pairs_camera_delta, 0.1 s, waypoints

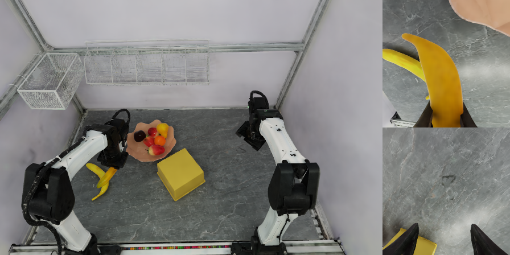R 243 56 891, 0 36 93, 75 62 -24, 66. L -323 163 876, -20 58 79, 96 27 4, 25. Camera 892, -1 -63 -77

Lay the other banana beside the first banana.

R: position x=-1 y=+1 z=+0 rotation rx=-0.3 ry=-0.1 rz=-0.2 grip=-1 | L: position x=-31 y=+10 z=+29 rotation rx=+8.3 ry=-17.4 rz=-8.0 grip=-4
